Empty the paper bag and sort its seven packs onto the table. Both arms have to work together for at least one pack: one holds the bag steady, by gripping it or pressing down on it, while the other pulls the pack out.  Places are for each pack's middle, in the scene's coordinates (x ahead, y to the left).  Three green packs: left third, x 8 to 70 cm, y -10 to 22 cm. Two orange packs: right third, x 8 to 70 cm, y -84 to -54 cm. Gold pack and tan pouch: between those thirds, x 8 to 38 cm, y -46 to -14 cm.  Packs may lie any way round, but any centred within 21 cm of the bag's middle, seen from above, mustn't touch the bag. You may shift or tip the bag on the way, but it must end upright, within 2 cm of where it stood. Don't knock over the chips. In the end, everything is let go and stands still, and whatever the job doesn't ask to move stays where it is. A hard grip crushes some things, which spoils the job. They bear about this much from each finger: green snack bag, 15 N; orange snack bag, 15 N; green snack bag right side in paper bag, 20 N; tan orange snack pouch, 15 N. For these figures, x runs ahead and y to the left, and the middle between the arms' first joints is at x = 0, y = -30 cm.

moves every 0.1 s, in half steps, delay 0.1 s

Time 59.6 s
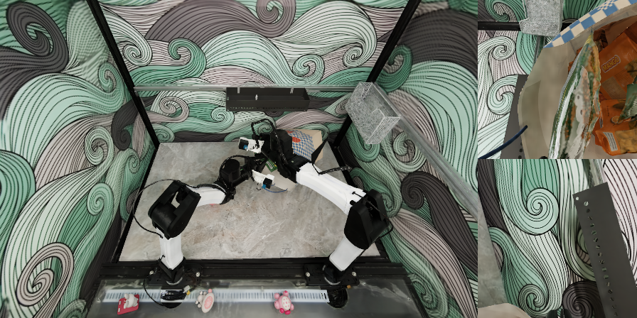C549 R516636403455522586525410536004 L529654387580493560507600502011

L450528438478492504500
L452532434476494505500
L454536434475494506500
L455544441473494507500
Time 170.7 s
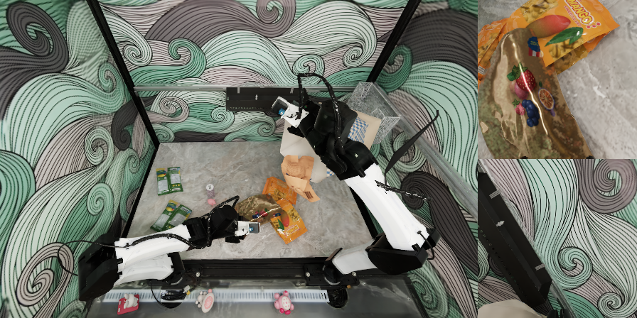C549 R543582381481503598547413512003 L509688326568565535503545411035

L441480514530526508500
L443476514532528506506
L450480509532530506506
L445484513529528506500
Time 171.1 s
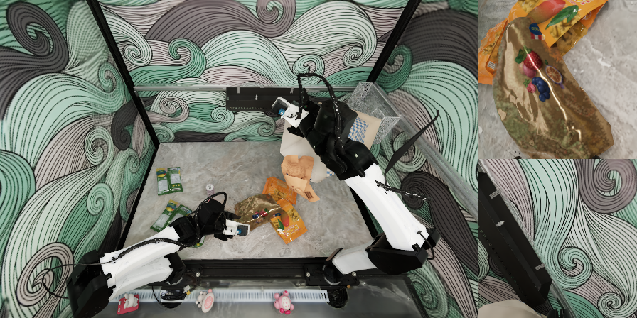C549 R543582381481503598547413512003 L499687329569564534490555417043

L465482506525522504500
L474482502522524503506
L476484500520520503506
L472482506520516500500
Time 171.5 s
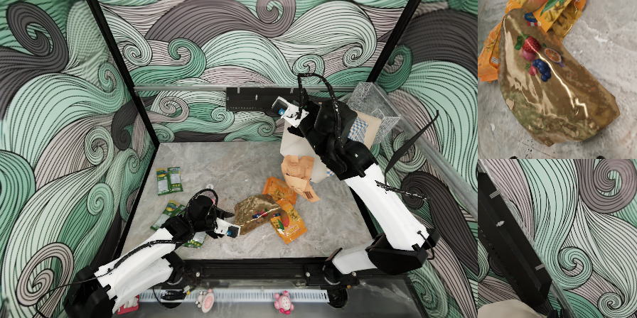C549 R543582381481503598547413512003 L493687331570564533480561424048

L476480505520514500500
L481482501517514500500
L481484501516512501500
L482484503514510499500
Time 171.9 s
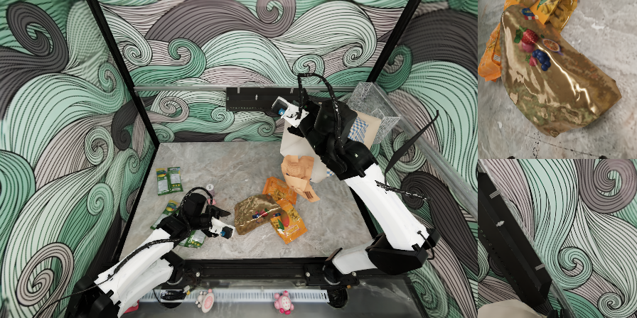C549 R543582381481503598547413512003 L489687332571563532475565428049

L482482503514510499500
L487480502514510499500
L491480501512506499500
L497480502510504497500
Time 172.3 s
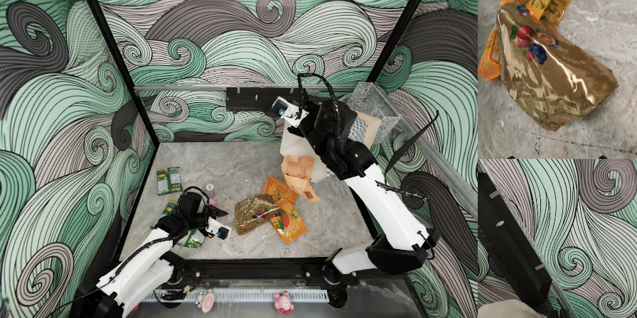C549 R543582381481503598547413512003 L486687332571563531471566431049

L500478503509502496500
L499478506509500496500
L499478506509500496500
L498478507509498496500
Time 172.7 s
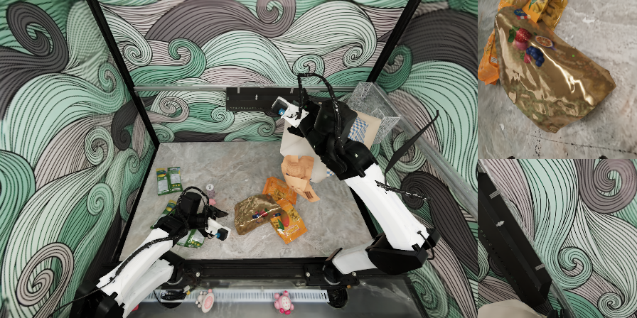C549 R543582381481503598547413512003 L486687332572563530470567432049

L499480506508498497500
L499486506
L501490504
L500492503
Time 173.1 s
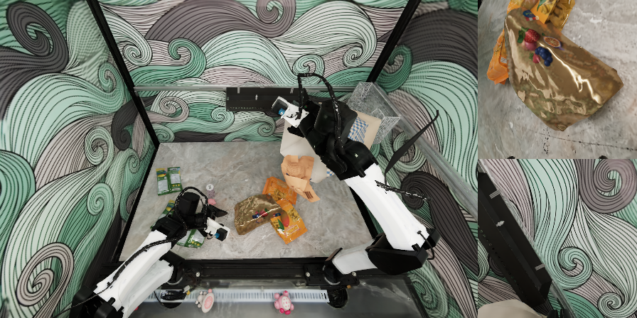C549 R543582381481503598547413512003 L486685332573560532471570435049

L500492503
L500492503
L500494503
L500494503
L500496503
hold
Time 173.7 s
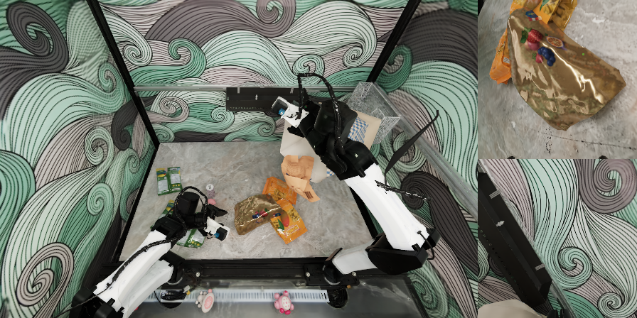C549 R543582381481503598547413512003 L486684332573560533472570435049

hold
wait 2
L501512504510506500500
L500524507520512500500
L501532509526516498500
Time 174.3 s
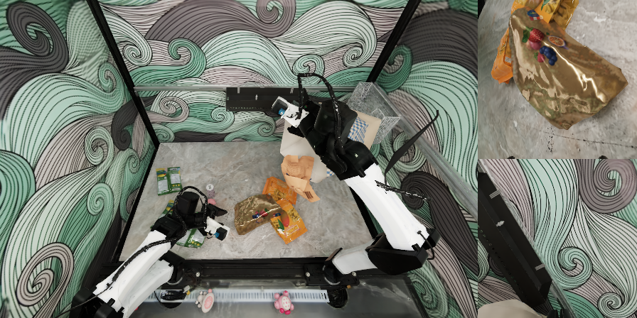C549 R543582381481503598547413512003 L486684333573559534471572437049

L504540505526518498500
L507532502525518497500
L510518503520514497500
L507516502519514496500
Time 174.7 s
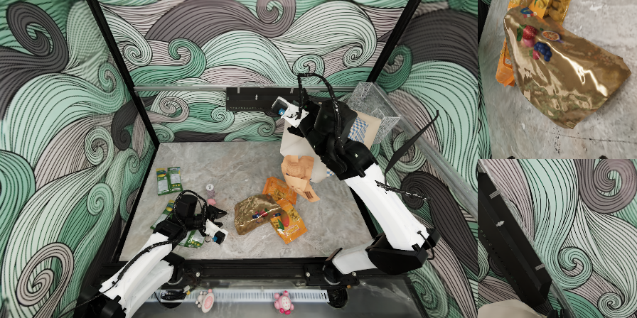C549 R543582381481503598547413512003 L485688334575556536467578447050

L507520502518512497500
L504528499518514497500
L504530499518514497500
L504522499513512498500
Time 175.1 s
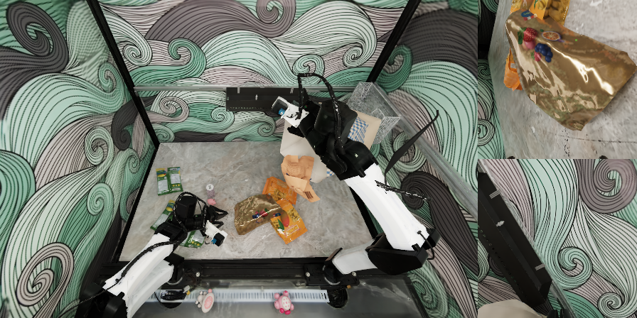C549 R543582381481503598547413512003 L485690335577552537466582455050

L506514498509508499500
L506510495506506498500
L504510492
L501514492
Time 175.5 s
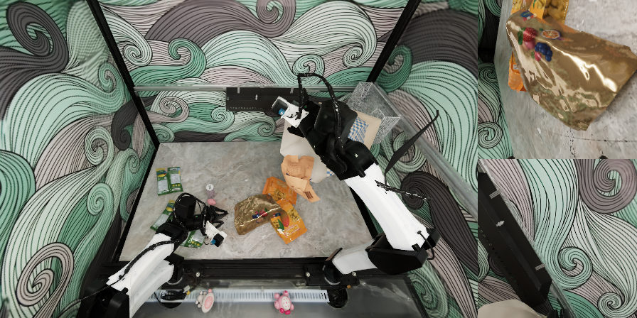C549 R543582381481503598547413512003 L486691336578550537465585460050

L501516492
L501514492
L502506496
hold
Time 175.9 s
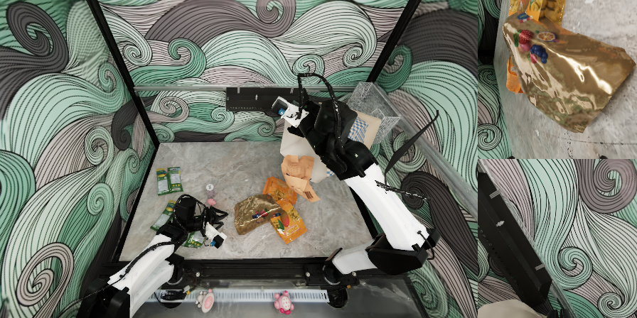C549 R543582381481503598547413512003 L486692335579550536465585460050

hold
hold
hold
hold
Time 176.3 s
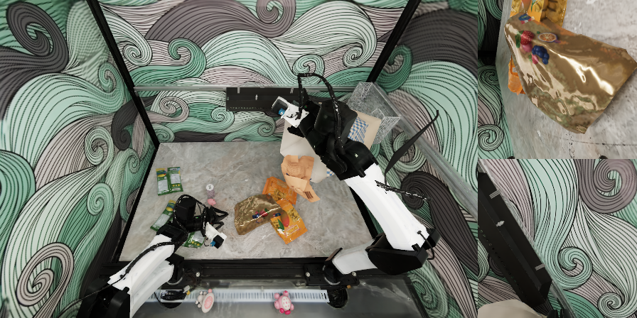C549 R543582381481503598547413512003 L486692336579549537465585461050

L518498497492486499496
L536492496484474495500
L546486499478460494493
L541480515476444490495
L536474528476434490493
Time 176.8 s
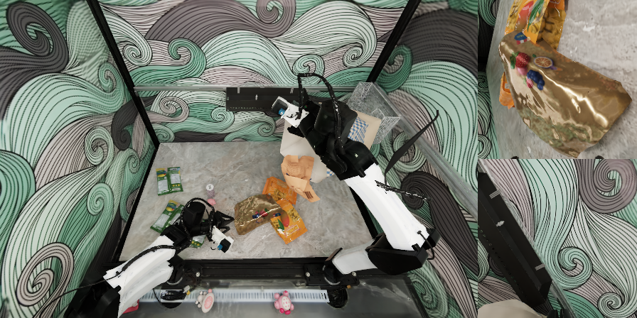C549 R543582381481503598547413512003 L493693330578552533466581453044

L537464537479428488495
L542456544481426487493
L546450546484424485495
L547448545484424482492
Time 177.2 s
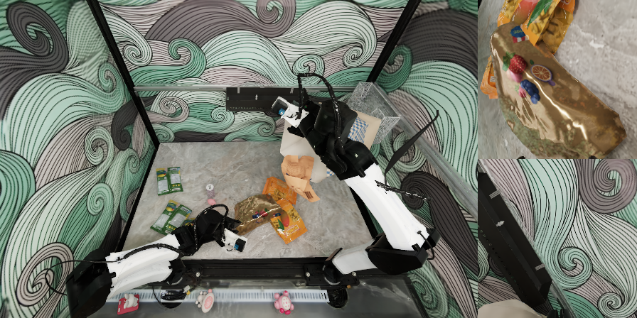C549 R543582381481503598547413512003 L501694328569559542477573435036

L548448542485426479495
L548450539486428478493
L549456533485428479500
L547468527483430483493
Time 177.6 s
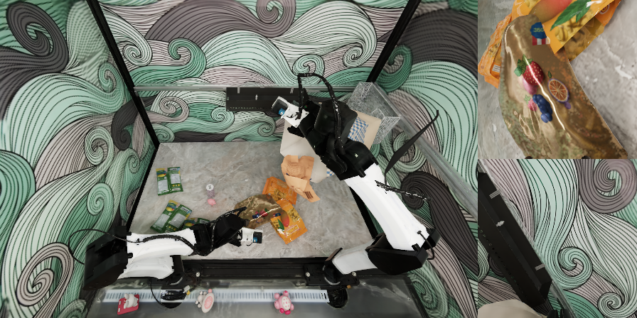C549 R543582381481503598547413512003 L511692329559562552498565424027

L545474524481432484500
L544478523482434486494
L543482521482434486500
L540484518482436489494
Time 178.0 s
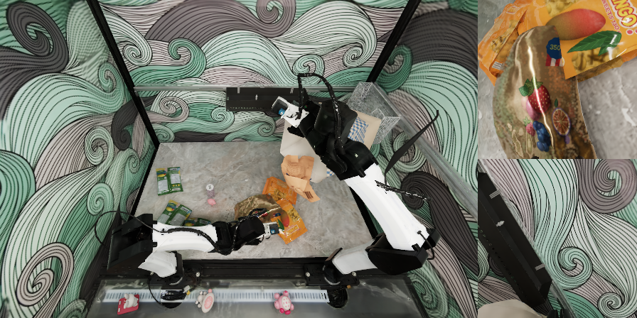C549 R543582381481503598547413512003 L522691330547567558521555419020

L536488516482436489495
L538492514484442492495
L535496514488448494500
L522498513493458498500
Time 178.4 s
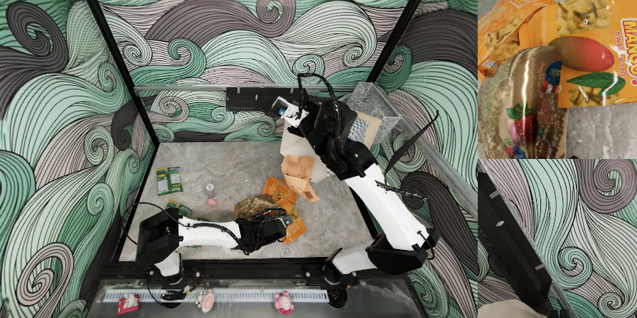C549 R543582381481503598547413512003 L532692330537572559544543421014

L513498515497466500500
L509496516501474502500
L512494516504478502500
L511494515506482501500
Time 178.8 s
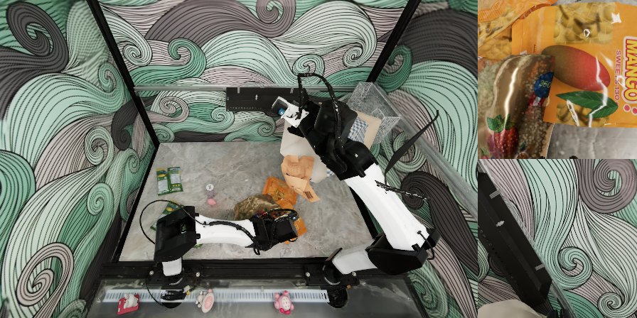C549 R543582381481503598547413512003 L537694331530576558554536424013

L509492513508484501500
L509490513508486501500
L511488515508486501500
L511486515510486503500
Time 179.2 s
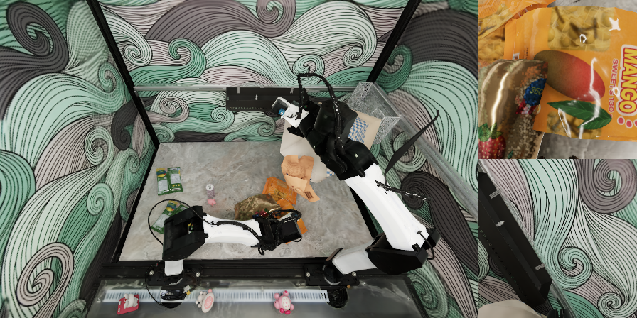C549 R543582381481503598547413512003 L540696331529577558558534426013

L508486514510488503500
L501486514511490505500
L495484514511490505500
L492482513511492505500
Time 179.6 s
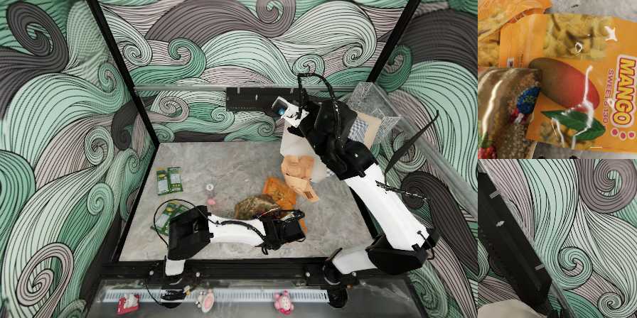C549 R543582381481503598547413512003 L542697331528577558560533427013

L493482515511492505500
L493482515511492505500
L495482514511492505500
L494484512511494505500
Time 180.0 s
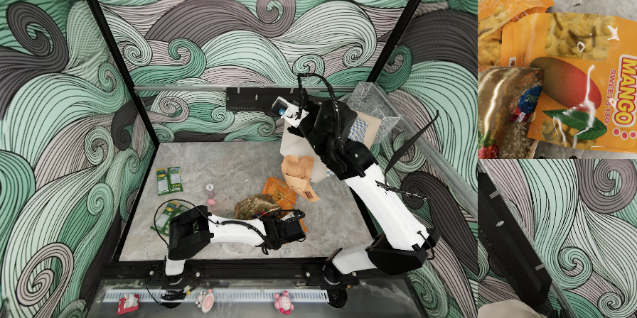C549 R543582381481503598547413512003 L542696332527577558560534428013

L493490508508494504500
L494496505505496504500
L497498502
hold
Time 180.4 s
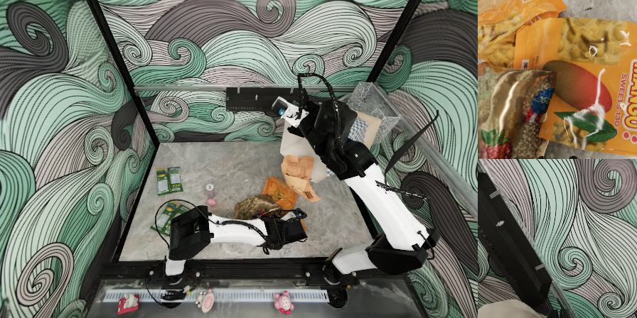C549 R543582381481503598547413512003 L541694333524575562562538431013

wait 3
L501506502
L502512506
L502516506
L501520509
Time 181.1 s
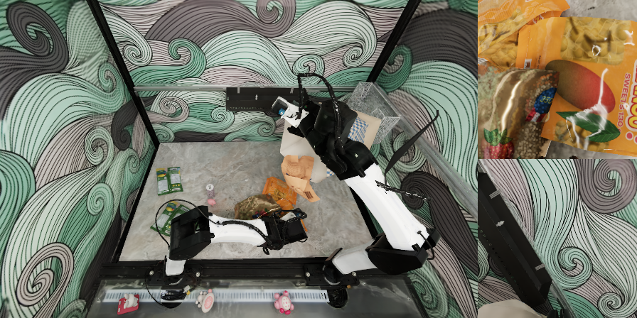C549 R543582381481503598547413512003 L541695333523575562562538431013

L503522510
L501526512
L497526510
L494530512
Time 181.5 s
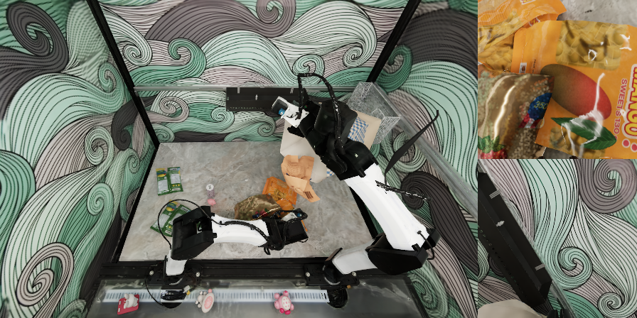C549 R543582381481503598547413512003 L543696333524574563562538431013

L492530513
L492532513
L494534512
L493534510
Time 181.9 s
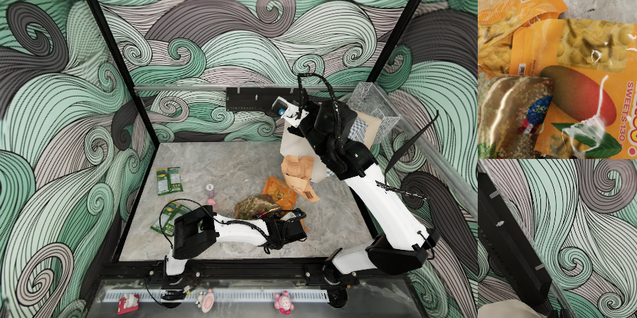C549 R543582381481503598547413512003 L542698335524574563563538432013

L494534512
L493532510
L495532506
L495532504
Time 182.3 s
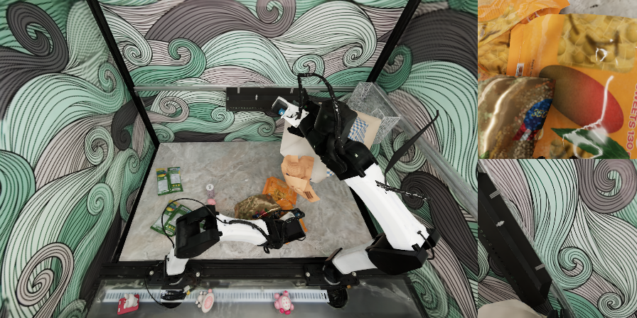C549 R543582381481503598547413512003 L542701336524574563563538432013

L494532502
L494532502
L494534502
L495532504
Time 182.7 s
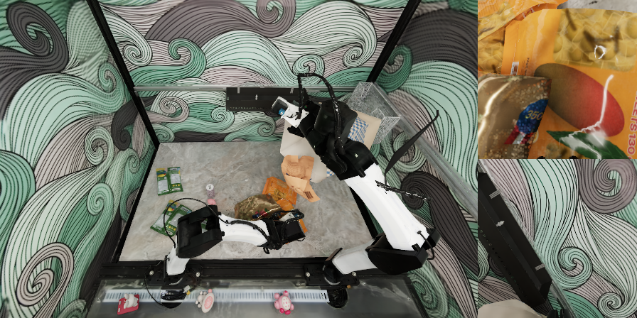C549 R543582381481503598547413512003 L543703336524574563563538432013

L492534503
L492534503
L492532503
L494532502
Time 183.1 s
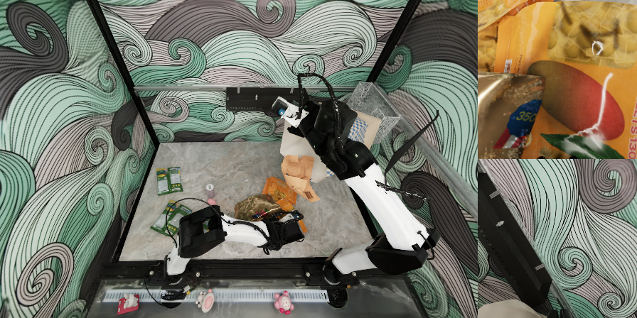C549 R543582381481503598547413512003 L543706337524574563563538432013

L495532504
L492532503
L492534503
L492534503
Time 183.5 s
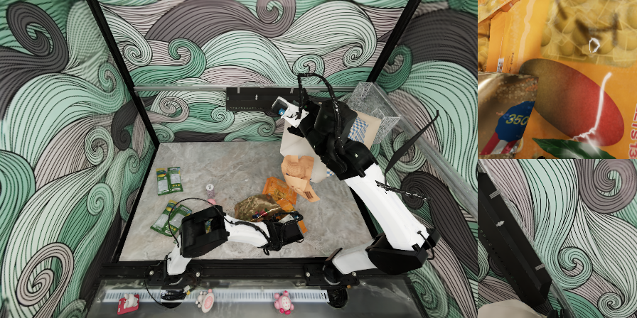C549 R543582381481503598547413512003 L543708337524573564563538432013

L492532503
L492532503
L491534501
L492532503
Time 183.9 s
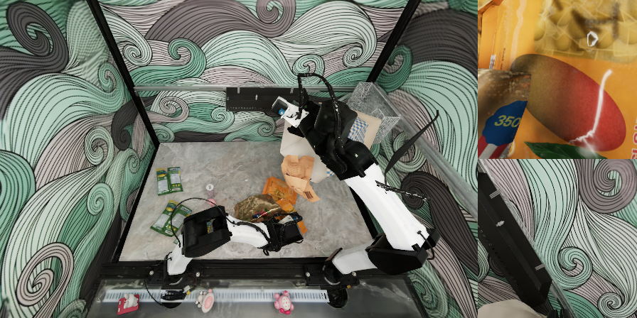C549 R543582381481503598547413512003 L543710337524573564563538432013

L491530501
L488528501495504504500
L486528501495504504500
L483526500495504504500
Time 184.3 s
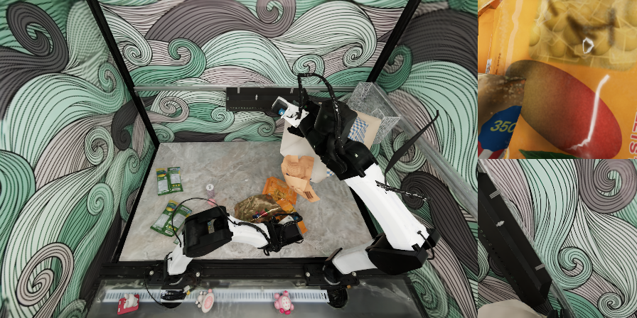C549 R543582381481503598547413512003 L544711337525573564563538432013

L483526500496504505500
L500500500500500500500
hold
L500498500
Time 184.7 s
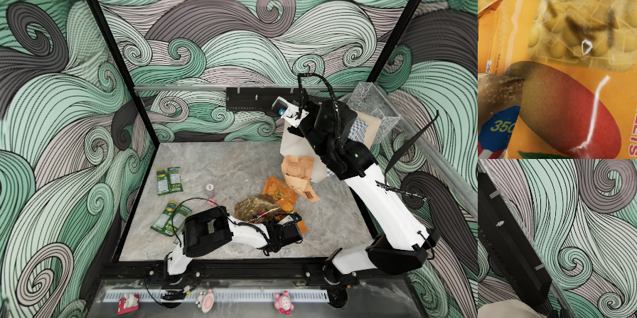C549 R543582381481503598547413512003 L544711337526572565563538432013

hold
L491494509498504501500
L486494515497506502500
L483506510496504508500
L480518507494502509500
L479530498494500512500
L476540495493498515500
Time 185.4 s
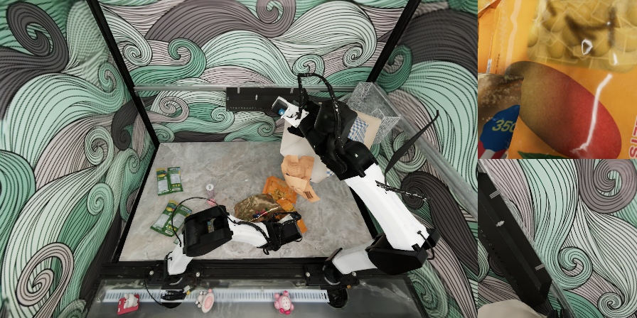C549 R543582381481503598547413512003 L544711338526572564562538432013

L473540500495498516511
L468538504493498515511
L466538505492500513521
L467536502488500511515
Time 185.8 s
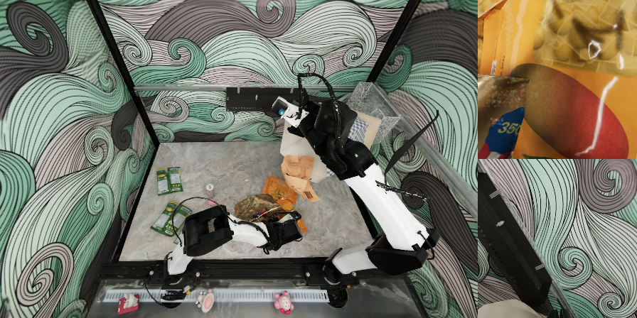C549 R543582381481503598547413512003 L544711340525571566563539433026

L466536500485502511523
L462536496481504509516
L460534497480504507523
L458534496478504507515
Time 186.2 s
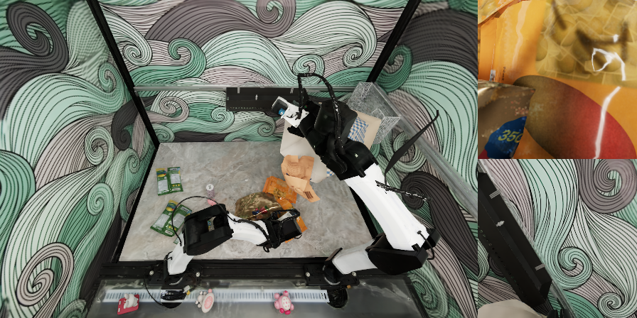C549 R543582381481503598547413512003 L544710341527571565565536433054

L458534496478504507523
L458534493478504507516
L460534492478504507525
L463530490478506504517
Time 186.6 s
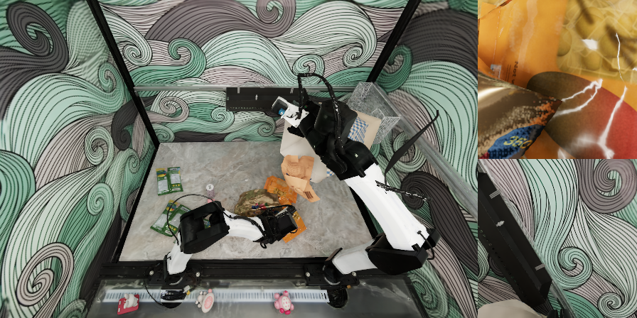C549 R543582381481503598547413512003 L542711343529574561566530431083

L469530485482506506509
L476530478485508506500
L476526478487506509500
L476528478488506511500
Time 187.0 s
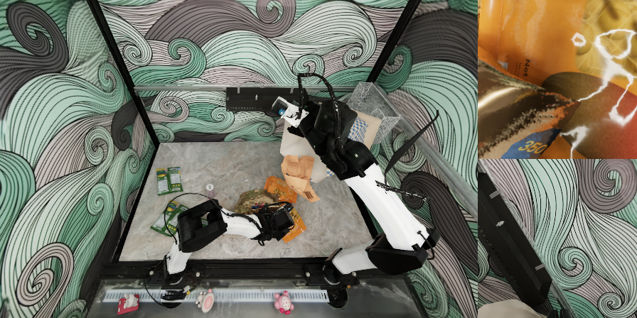C549 R543582381481503598547413512003 L541711344531575558567526431095

L477528479488506511500
L477530479488506511500
L500500500500500500500
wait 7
L506486488
L511472475
L502450459509504509500
L494432440519512516500
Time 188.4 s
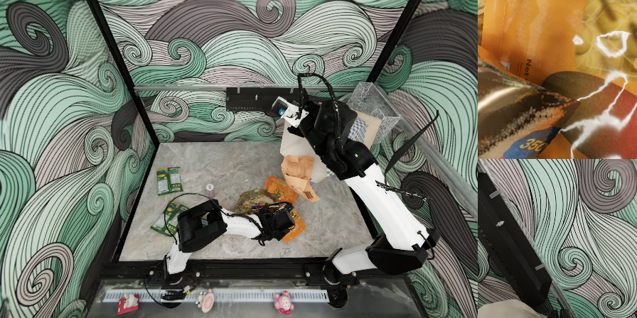C549 R543582381481503598547413512003 L541710343530576558568527431095

L475424442529518523500
L455420456534518527500
L439434485540518531500
L430452499544516533500
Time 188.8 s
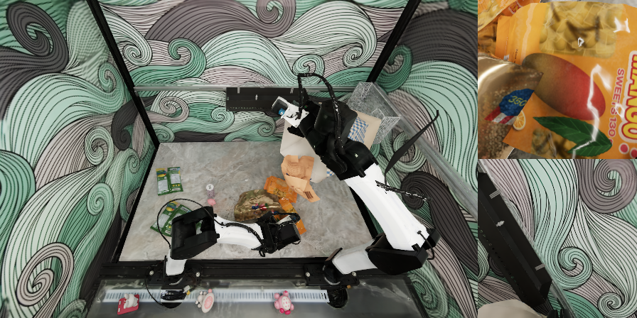C549 R543582381481503598547413512003 L540702334528571564557541429095

L429462507545518534500
L434462508546520533500
L444458511547522527496
L453454514547522523500
